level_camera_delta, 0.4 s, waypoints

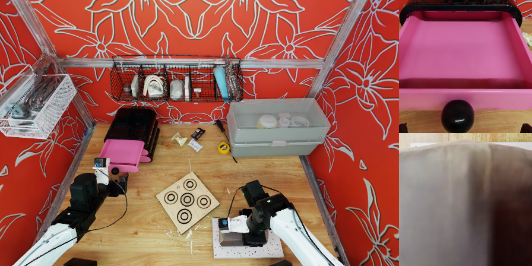R 154 787 217, -21 98 -1, 0 1 100, 65. L -335 714 408, 6 46 89, 100 0 -6, 92. Camera 877, 0 75 66, 100 1 0

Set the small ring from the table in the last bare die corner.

R500516499500500500459 L500500500500500500501
